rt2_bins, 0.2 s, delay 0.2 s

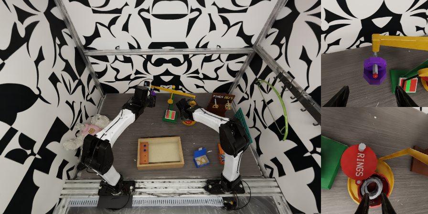R 436 -141 105, 55 -23 -80, 8 -94 32, 15. L 466 128 265, 83 -21 -52, -24 -97 1, 64. Camera -123 63 903, 62 -1 -78, -1 -100 0

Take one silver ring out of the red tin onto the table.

0 128 128 129 127 128 128 214 128 128 128 128 128 128 71
